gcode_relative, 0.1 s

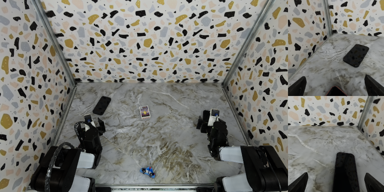R 362 -324 111, 94 -17 -30, -16 -98 7, 93. L 329 350 122, 90 40 -18, 39 -91 -9, 93. Camera -138 62 889, 65 -1 -76, 0 -100 1

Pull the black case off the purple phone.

T1 G91 G1 X3.1 Y-2.7 Z-3.2 A1.0 B4.1 C-0.5 S92.8
